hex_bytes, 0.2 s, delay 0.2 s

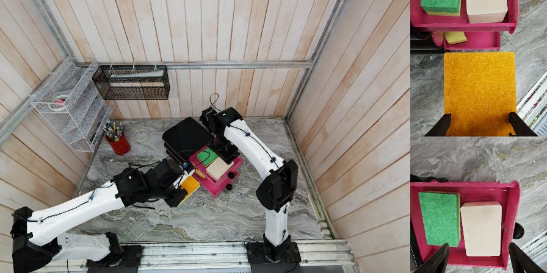R 67 662 445, 8 99 13, 68 4 -73, 76. L -97 673 300, 37 86 35, 69 0 -72, 56. Camera 880, -1 77 64, 100 1 0

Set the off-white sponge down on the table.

7EC81C91C7E77F780C2FF800800800800800800720
